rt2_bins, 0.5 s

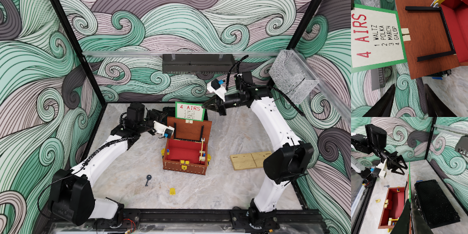R 381 -83 342, 14 91 -40, 98 -17 -5, 3. L 380 101 258, 66 -61 -43, -35 26 -90, 56. Camera -139 40 871, 65 1 -76, 0 -100 0

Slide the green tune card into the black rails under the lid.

0 131 124 126 118 134 127 255 128 128 128 128 128 128 99
